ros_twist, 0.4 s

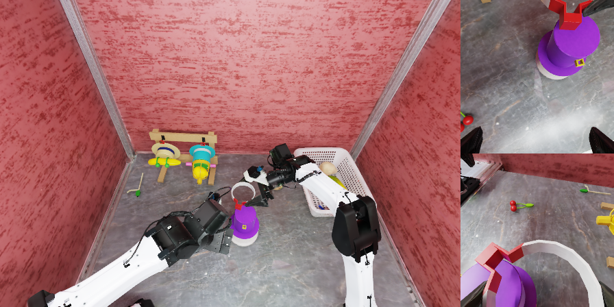R 380 12 192, -16 87 -46, 97 22 7, 86. L 216 118 221, 51 -21 -84, -30 -95 6, 91. Camera -97 72 888, 69 0 -72, 1 -100 2

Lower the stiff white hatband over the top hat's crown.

right_twist: {linear: {x: -0.043, y: -0.008, z: -0.001}, angular: {x: 0.01, y: 0.01, z: 0.26}}
right_gripper: {position: 0.075}
left_twist: {linear: {x: 0.000, y: 0.000, z: 0.000}, angular: {x: 0.00, y: 0.00, z: 0.00}}
left_gripper: {position: 0.091}
